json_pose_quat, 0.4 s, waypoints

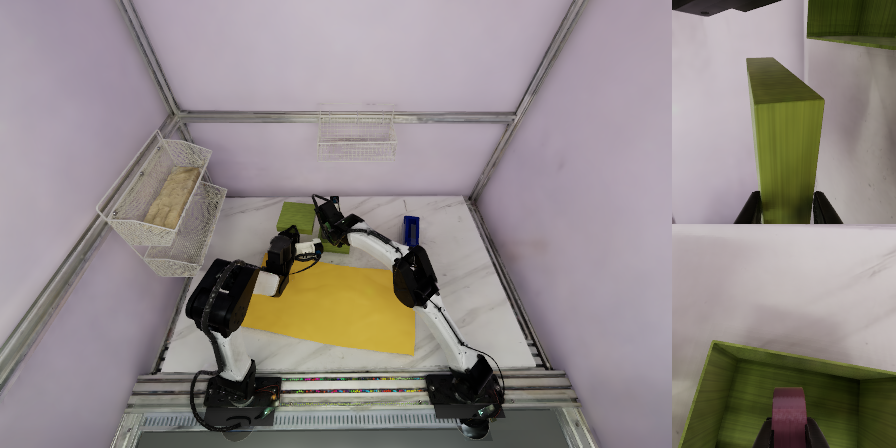R 525 48 67, 67 3 -74, 6 -100 1, 18. L 468 195 116, 96 -11 -25, -24 5 -97, 30. Camera -122 60 885, 63 -1 -78, -1 -100 1
{"right": {"position": [0.525, 0.048, 0.067], "rotation": [0.007, -0.932, -0.030, -0.360], "gripper": 0.018}, "left": {"position": [0.468, 0.195, 0.116], "rotation": [0.414, -0.520, 0.593, -0.453], "gripper": 0.030}}

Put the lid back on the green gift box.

{"right": {"position": [0.524, 0.048, 0.064], "rotation": [0.006, -0.934, -0.030, -0.356], "gripper": 0.014}, "left": {"gripper": 0.026}}
